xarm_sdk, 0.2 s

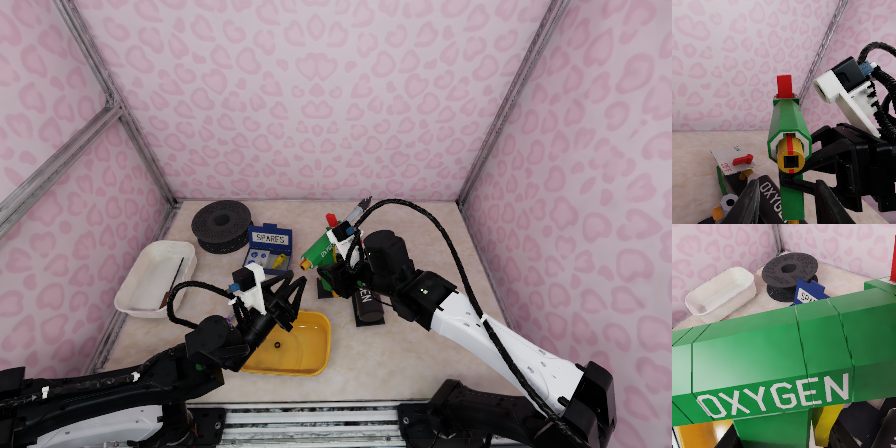R 269 -38 261, 53 69 -49, 71 -68 -18, 45. L 214 34 296, 79 -59 13, -60 -72 36, 38. Camera -105 -28 828, 66 -4 -75, -2 -100 3
right.set_servo_cartesian([269.1, -38.0, 261.4, -160.1, -58.5, 29.3])
right.set_gripper_position(412)
left.set_servo_cartesian([214.1, 34.1, 296.0, 70.0, -67.4, 71.8])
left.set_gripper_position(345)

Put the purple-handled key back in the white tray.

right.set_servo_cartesian([271.1, -39.8, 260.4, -160.7, -58.3, 28.8])
right.set_gripper_position(0)
left.set_servo_cartesian([205.8, 69.8, 230.6, 119.0, -69.6, 24.5])
left.set_gripper_position(349)
